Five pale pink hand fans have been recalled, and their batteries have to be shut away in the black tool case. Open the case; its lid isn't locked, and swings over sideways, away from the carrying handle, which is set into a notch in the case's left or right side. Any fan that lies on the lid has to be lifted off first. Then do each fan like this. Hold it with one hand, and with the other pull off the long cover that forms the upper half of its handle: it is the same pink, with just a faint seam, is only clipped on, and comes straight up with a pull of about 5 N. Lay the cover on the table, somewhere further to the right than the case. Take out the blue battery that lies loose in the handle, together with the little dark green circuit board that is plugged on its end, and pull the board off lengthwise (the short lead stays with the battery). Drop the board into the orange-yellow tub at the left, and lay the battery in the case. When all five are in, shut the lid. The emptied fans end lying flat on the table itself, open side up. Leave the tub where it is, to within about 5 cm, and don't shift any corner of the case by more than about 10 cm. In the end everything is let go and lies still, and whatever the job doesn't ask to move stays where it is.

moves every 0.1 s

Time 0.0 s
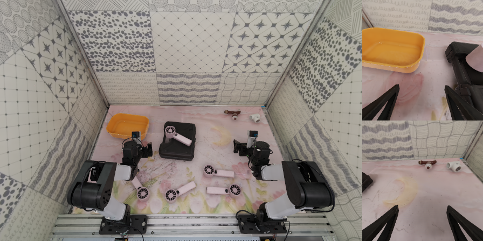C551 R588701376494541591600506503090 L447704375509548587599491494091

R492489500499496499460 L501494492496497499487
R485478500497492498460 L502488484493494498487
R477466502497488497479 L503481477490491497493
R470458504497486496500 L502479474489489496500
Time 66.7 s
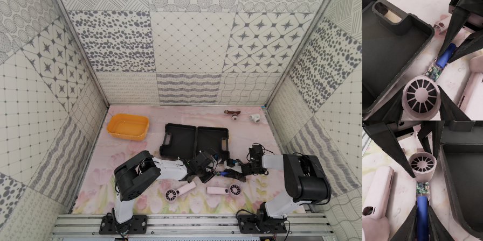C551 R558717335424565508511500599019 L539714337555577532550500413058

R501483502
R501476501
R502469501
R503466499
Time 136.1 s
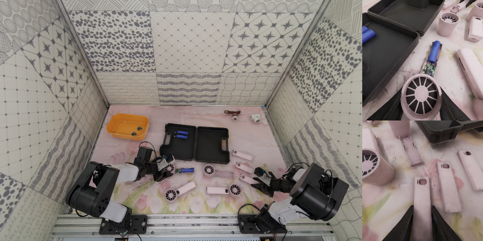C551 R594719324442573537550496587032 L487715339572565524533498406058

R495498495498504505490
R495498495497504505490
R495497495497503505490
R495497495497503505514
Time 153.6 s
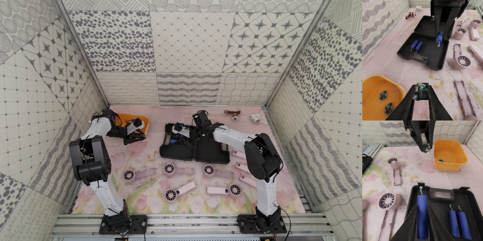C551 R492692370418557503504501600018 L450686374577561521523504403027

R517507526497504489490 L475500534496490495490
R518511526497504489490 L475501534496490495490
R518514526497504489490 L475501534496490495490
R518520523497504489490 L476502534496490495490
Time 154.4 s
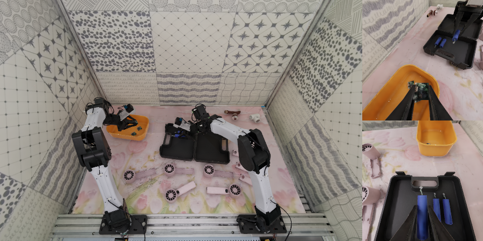C551 R498701384429569509514501599018 L436686398573560533538505408026

R508534505499502495490 L475518529495490494490
R507525503500501497490 L482516519495492494490
R507526501 L485519516497493495490
R507525501 L486520514498493496490
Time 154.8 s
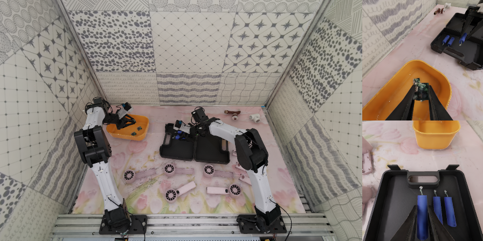C551 R498707384430571510515500599018 L432691404572560535543501410026

R506525501 L486521515499493496490
R506522500 L487519513499494496490
R506519500 L487520510499495496490
R506516500 L489519507499496497490
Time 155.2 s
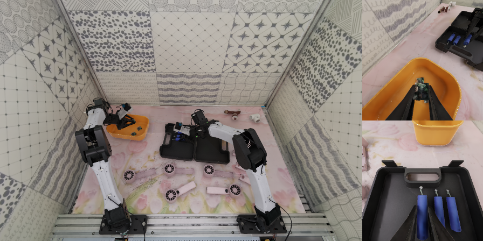C551 R498711385430571511515499599018 L430695407571560538546501411026

R506515500 L490518506499496497490
R507516499498500498490 L491518505499497497490
R507517498497500497490 L491520504498497496490
R507517498497500497490 L491522503497497496490
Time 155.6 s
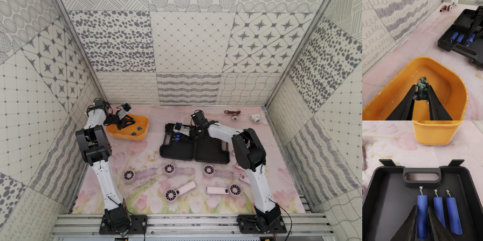C551 R498712385430570511515499599018 L430697408570559539547502412026

R508517498497500497490 L491522502497497496490
R508514498498500498490 L491518502498497496490
R507512498 L492513501498497496490
R507511498 L493512500498497496490
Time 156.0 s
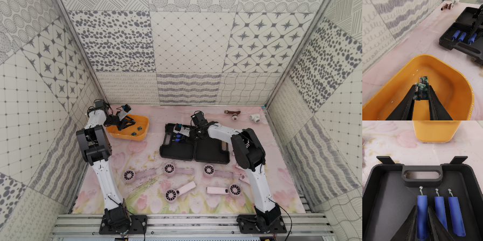C551 R498714385430571511515499599018 L429699409570559539547502412026

R507510498 L493512500497497496490
R507510498498500498490 L494512499497497496490
R507510498498500498514 L494511499497497496524
R506509498498500498512 L495510499498498496524
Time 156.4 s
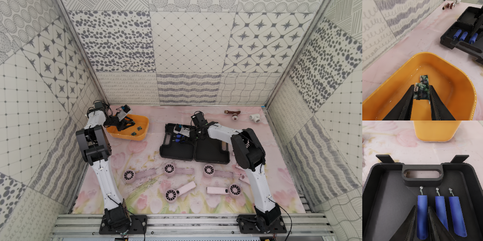C551 R498715385430571511515499599025 L427701409570560540549500413040

R506507499498500498509 L498506500499499497518
R504506498
R503505498 L503497500
R501503498 L503497500
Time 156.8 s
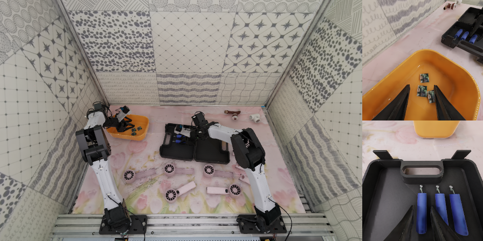C551 R500716385431572510515500599029 L427703409571559540550499413049

L502498500
L501498500
L501498500
R499498501
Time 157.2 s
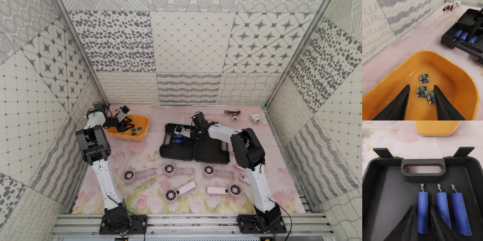C551 R500717384432572509515501599029 L427703409571558540550498413049

R499498501
R499498501
R499498501
R499498501
R499498501
R499498501
R499498501
R499498501
R500498501
R500498501
R499498501
R499498501
R499498501
R500498501
R500498501
R500498501
R499498501
R499498501
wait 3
R500487500 L500489500
R500475500 L500479500
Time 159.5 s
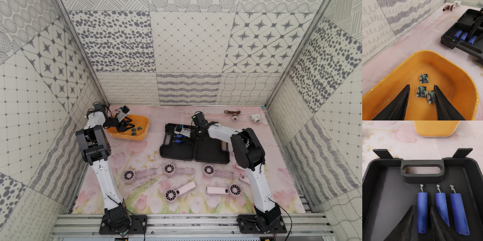C551 R500716385432572510515501599029 L427702409571558540550498413049

R500461500 L504473493
R501450499 L508472484500501501500
R502449497 L510475480
R504460488500498500500 L513477474500501502529
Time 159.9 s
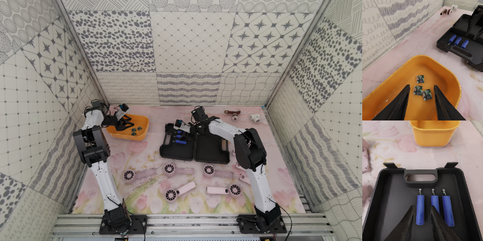C551 R499706386431572510515500599029 L428695405571558539550498413056

R506475480500496500500 L517481469500502503529
R507488473499494500500 L520486465500502503515
R508495470498493499500 L521486466501503504500
R506495469498492500521 L521490466502503504500
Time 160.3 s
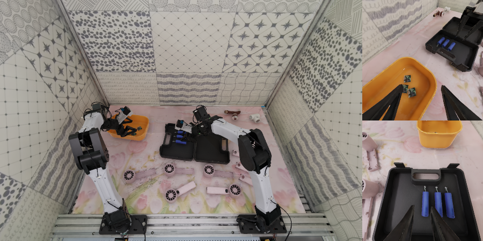C551 R501704382432573508512501599034 L435690393572559537548495412077

R504491469499492501521 L520494466502502505500
R503488467500491502511 L520498466502502505500
R501487467500490503500 L520499467502502505500
R500488466500490503500 L519500467502502504500
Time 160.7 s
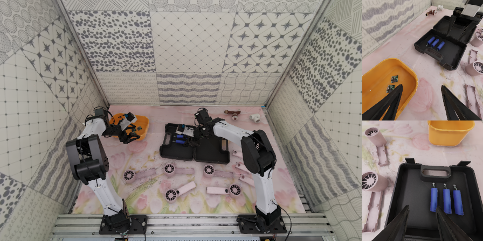C551 R503704375432574504506501600049 L442688380572561535546497411077

R500490466500490503500 L519501466501502504500
R501491466500490502500 L519502466500501504500
R500490467500490502500 L519502466500501504500
R501489467500490503500 L519502466500501504500
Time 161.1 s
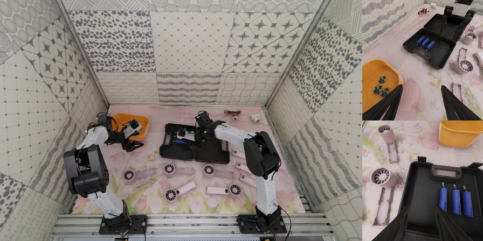C551 R504703368432573499500501600049 L448688368571562533543498410077

R502490466500490503500 L519503466500500504500
R502491465499490502500 L519504466500500504500
R502491466499491502500 L519504465499500503500
R502491465499490502500 L518504466499500503500
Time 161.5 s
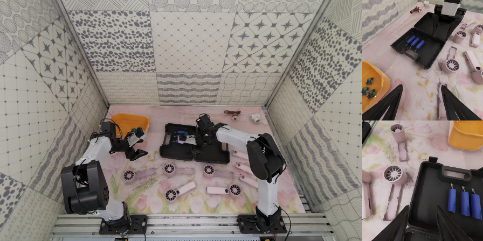C551 R505703361432573495493500600049 L455687356571563531541500409077

R503492464498490502500 L518504466498500503500
R503493464498490502500 L518505465498500503500
R503493464498491502500 L518505465498500503500
R504494463498491502500 L517506464498499503500
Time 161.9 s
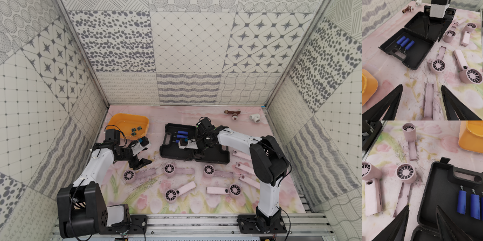C551 R506702354433573490486500599049 L462687344570565530538501408077

R504493464498491502500 L517506464497499503500
R504493465498490502500 L517507465497499503500
R504493465498490502500 L517507465496498503500
R504495463498490502500 L517509464495498503500
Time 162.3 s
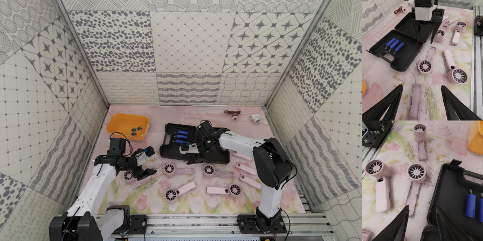C551 R507702347433573486479499598049 L469686332570566528535502406077

R505496462498491502500 L517509464495497503500
R505496463497491502500 L516512465495497503500
R505496464497491502500 L515514465494496504500
R505497465498491502500 L513519467494495504500
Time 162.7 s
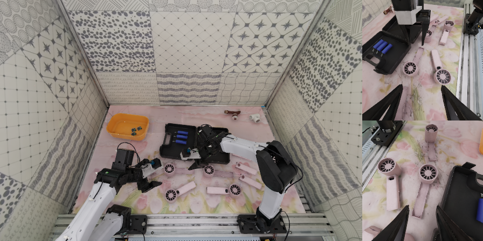C551 R508702340434573482473499596049 L476687318570567524531503405077

R505498464498491501500 L513522470495494504500
R505499465498491502500 L511527474495493504500
R505499466497491502500 L511527479497493503500
R506500467497491502500 L509528487498491503500
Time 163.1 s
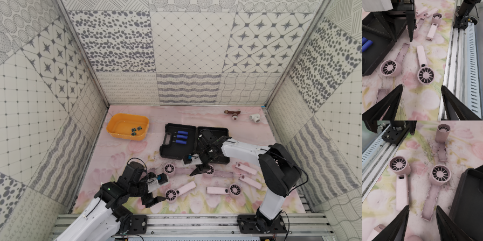C551 R509704333436573477466500594049 L481695305569570518526499403077

R505500470497492502500 L508525493500491502500
R504499472498492502500 L507519499501490501500
R503498478498494502500 L505511507503490500500
R503499477498494502500 L504503512503490499500
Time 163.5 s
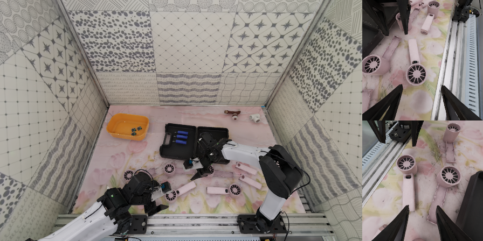C551 R510705328437573474462500592049 L483701300566573517528498404077

R504500476497494502500 L503499514504492498500
R504500475497494502500 L502499512504494498500
R503498479497495502500 L502499510503495498500
R503498480498495502500 L502500509503496498500
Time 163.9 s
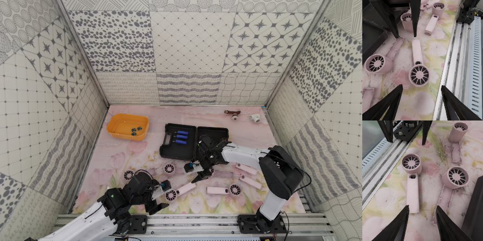C551 R511706325438573472459500591049 L483701302566572521532499405077

R503498480498495502500 L502500508502497498500
R504499478498495502500 L502499505502498499500
R504500479497495502500 L501499503
R503499480497495502500
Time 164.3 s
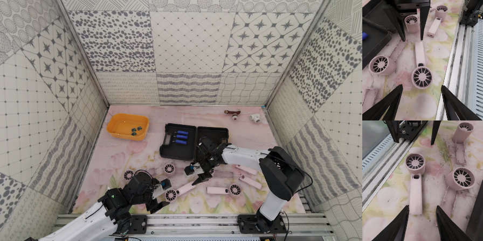C551 R511707323438573471457499590049 L483701303566571524534500406077

R503498483497496502500
R502497484497496502500
R503497485497497502500
R503496486497497502500
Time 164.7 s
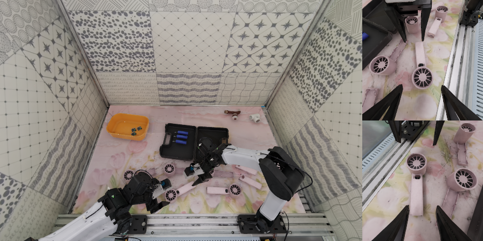C551 R511708322438573470456499590049 L483701303566571524534500406077

R503496486497497501500
R503496486497497501500
R502497488497498501500
R502498491
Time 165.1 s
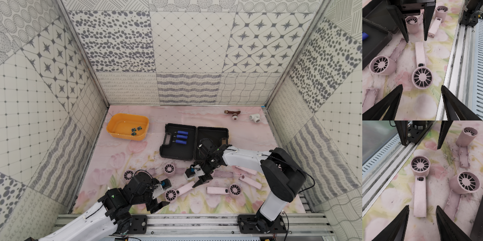C551 R511707320438571468454499589049 L483701303566571524534500406077

R502500495
R501500498
hold
hold
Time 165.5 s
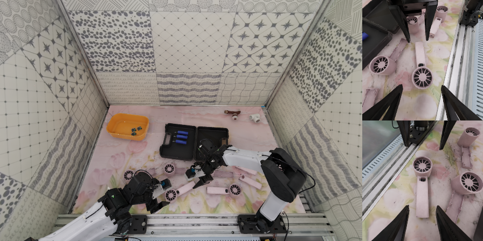C551 R512707319438571467453501588049 L483701303566571524534500406077

hold
R496507498 L506510501
R491513496 L511518504
R491513497 L511516505
R491516501 L512512508502499498500
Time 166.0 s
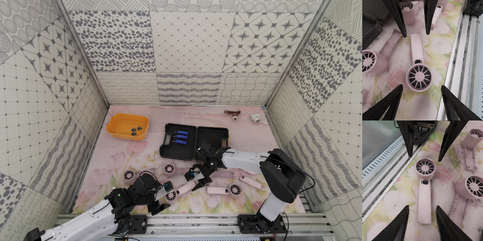C551 R510708316438571466452499587049 L484708302563575520532498405077

R492519503 L514505511504498495500
R493522503 L514507511504498495500
R494521502 L512506510503498496500
R495518503 L512502510504498495500
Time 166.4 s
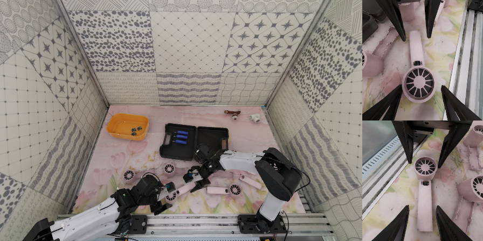C551 R508711315438570465452500588049 L486713303564574520532498405077

R496516504 L511499509504498495500
R497516504 L510500508504498496500
R498516503 L508501507503498496500
R498517503500502497500 L507502507503498497500
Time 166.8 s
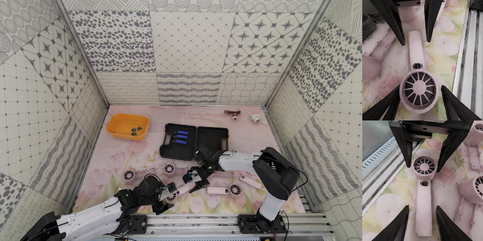C551 R508713315437570466452500588049 L488715304565573521532499405077

R498516503500501497500 L507501507503498497500
R499514503500502497500 L507497507503498497500
R500513504500502497500 L506495506503499497500
R500511504500502497500 L505494506502499497500
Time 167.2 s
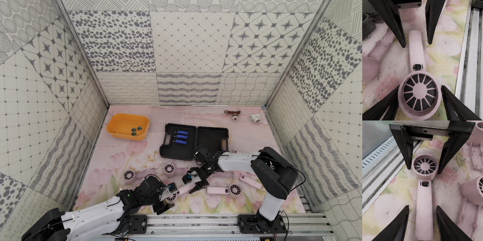C551 R507714315437570466452500587049 L488716304565573522533499405077

R500511504500502497500 L504495505502499497500
R500511504500502497500 L503495504502499498500
R500509504500502497500 L504495503501499497500
R500506503501501498466 L503496503501499498462
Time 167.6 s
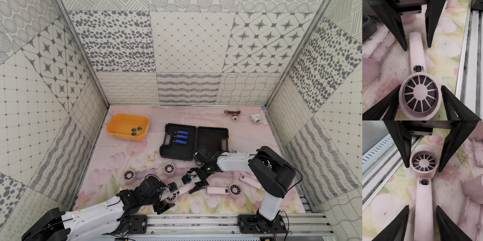C551 R507716316439571466453501588042 L489716305566572522533500405069

R500502502501501499466 L502497503501499499462
R499500502501500500482 L501498501501499499480
R499500501500500500485 L501498502500499499483
R499500501500500500485 L501499502500499499483
R499500501501500500485 L500499501500499500483
L501498501
L501498502
hold
L501499502
L501498501
L501498501
L501498501
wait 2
L501498501
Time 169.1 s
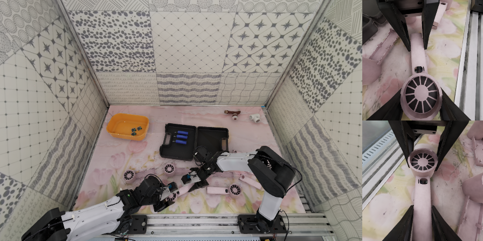C551 R507717316439571466453501588032 L489716305566572523533499406058

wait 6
R500498501 L494506497498499504490
R500496502 L487512493495499508490
R501493502 L481518490493498511490
R501490502 L476523487491498514490
R502486503 L477523486492499513490
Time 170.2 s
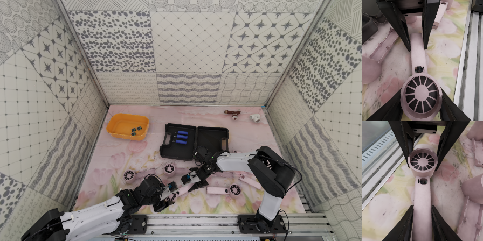C551 R507716316439572466453501588032 L489715305565572523534499406058

R502482503 L478523487492499513490
R503479503 L478523487492499513490
R503476503 L478523487492499513490
R504472503 L478524486492500513490
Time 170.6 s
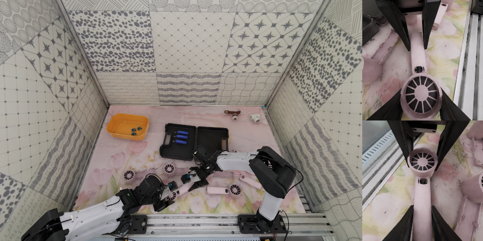C551 R507715316440573467453501588032 L489715305565572523534499406058

R504470503 L477526485492500513490
R506460504499500503490 L478525486493500512490
R508454505499500503490 L481522486493500511490
R515450508499503503490 L482521487494500510490
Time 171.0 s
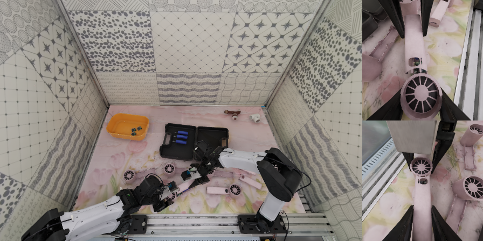C551 R508707318440573468454500589032 L488716305564574523535499406058

R521449508499506503490 L482520487494500510490
R529456510498507502490 L489514492497501506490
R534464513498508502490 L496507496499501502490
R537475517497508502490 L501501499501502498490
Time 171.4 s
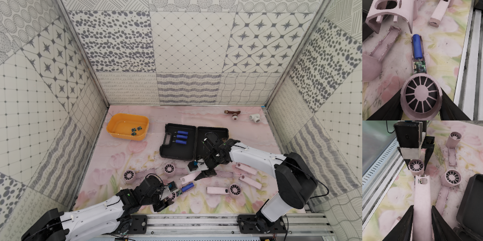C551 R516696324437574475463499593032 L488716305564574523535499406058

R539482517497507502490 L506497501503503496490
R538484517498506503490 L506497501503503496490
R537484517499506505490 L506497500502503496490
R536483517500506506490 L505498499502502497490
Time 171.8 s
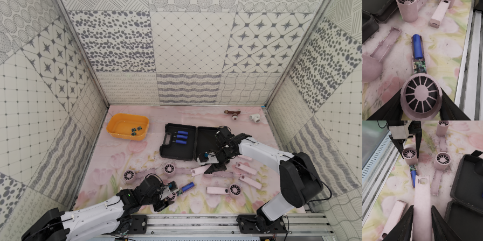C551 R529696333436575481473502596032 L489716305564573523535499406058

R536483517500506506490 L505497499502503497490
R535483517501505506490 L504498499502503497490
R534483517501505506490 L504498500502502497490
R534485517500505505490 L504498499501502497490
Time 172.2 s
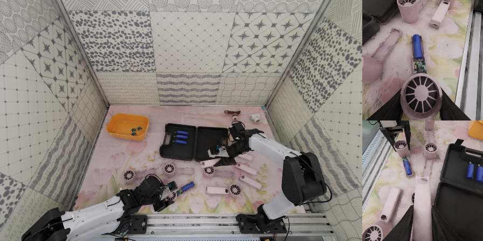C551 R542695341434574489483499599031 L489716306565572524535500406058

R534488516499506505490 L503498499501502498490
R534491516498506505490 L503498499
R534492515498506505490 L503498499
R533491516498506505490 L503498499
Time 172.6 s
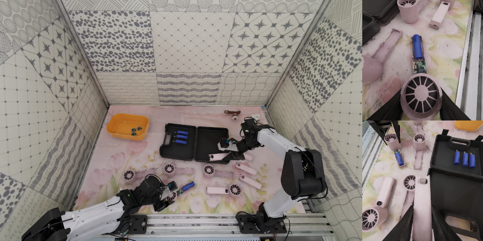C551 R554694349434575496492499600031 L489716306565572524535500406058

R533490516498507506490 L502498498
R533490516498507506490 L502498499
R533490516498507506490 L502498499
R532490516498507506490 L502498499
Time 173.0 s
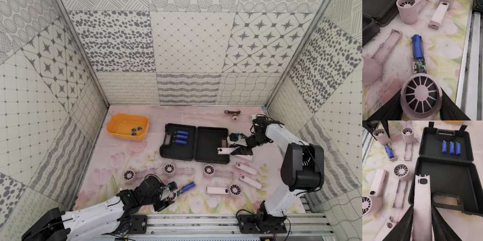C551 R566694357433575502502499600031 L489716306566572524534500406058

R532490516498507506490 L502498499
R532490516498508506490 L502498499
R532491516498508506490 L501498499
R532491516498508506490 L501498499
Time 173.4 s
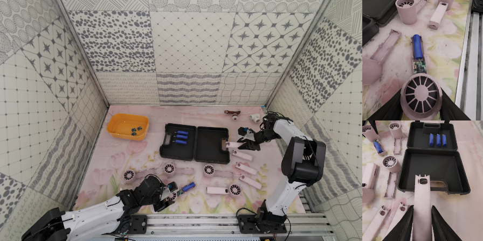C551 R578694366434575509511498599032 L489715305566572523533500406058

R532491516498508506490
R531493516498508506490
R531496516498509506490
R527506513498509506490
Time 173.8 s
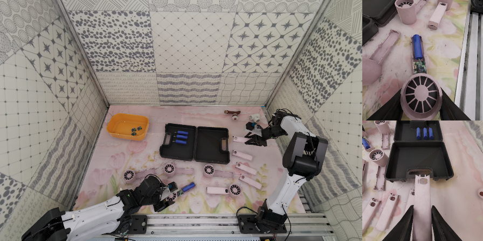C551 R590695374435575515520498598032 L489715305566571523533500406058

R524515511498509506490
R515525507499510506490
R509530506500510506490
R503521502500508506490
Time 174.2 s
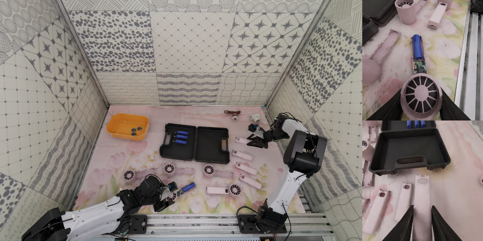C551 R595705376436575519528500596032 L489715305566571523533500406058

R501520502501508506490
R501518502501508505490
R500518500501508505490
R501514501501507505490
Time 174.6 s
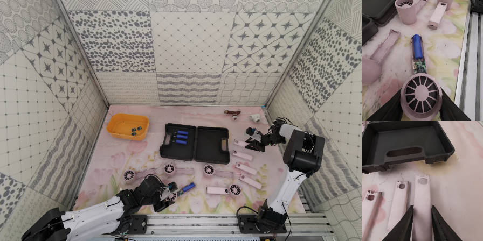C551 R595712376437574523533499594032 L489715305566571523533500406058

R501511501501505505490
R500509500501504506490
R500508498500503506490
R499507496499503506490
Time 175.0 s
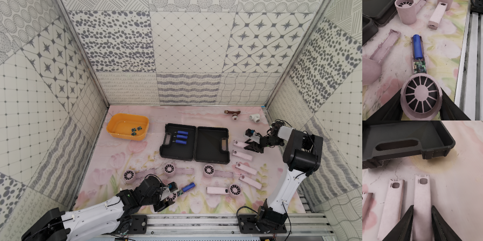C551 R596716377438574525535497594032 L489716305566571523533500406058

R499506496499503506490
R499506495499502506490
R499505495499502506490
R498503495499502506490
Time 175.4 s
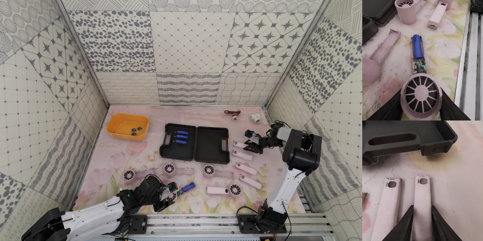C551 R596719377438574526536497593032 L489716305566572523533500406058

R498500494499502506490
R498499494498502506490
R498498494498502506490
R498498494498502506514
